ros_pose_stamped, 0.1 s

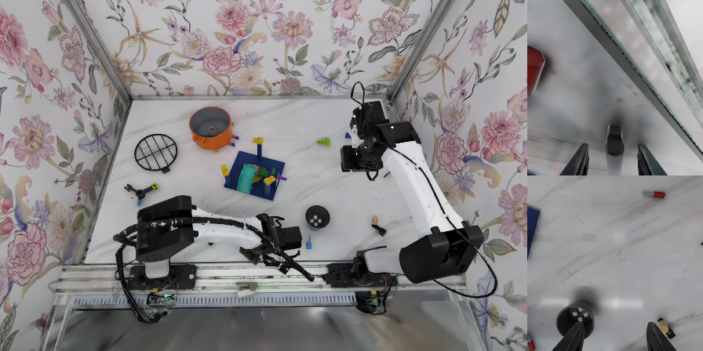R 271 -262 211, 30 1 -95, 2 -100 0, 49. L 94 25 16, 24 14 -96, -76 64 -10, 39. Camera -159 4 903, 50 -1 -87, -1 -100 0
right_pose: {position: {x: 0.2709, y: -0.2624, z: 0.2111}, orientation: {x: -0.988, y: -0.008, z: -0.153, w: 0.003}}
right_gripper: {position: 0.0494}
left_pose: {position: {x: 0.0937, y: 0.0253, z: 0.0165}, orientation: {x: -0.425, y: 0.894, z: 0.014, w: 0.141}}
left_gripper: {position: 0.0392}

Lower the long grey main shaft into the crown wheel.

right_pose: {position: {x: 0.2709, y: -0.2624, z: 0.2111}, orientation: {x: -0.988, y: -0.008, z: -0.154, w: 0.003}}
right_gripper: {position: 0.0492}
left_pose: {position: {x: 0.0925, y: 0.0261, z: 0.0180}, orientation: {x: -0.423, y: 0.895, z: 0.014, w: 0.141}}
left_gripper: {position: 0.0396}
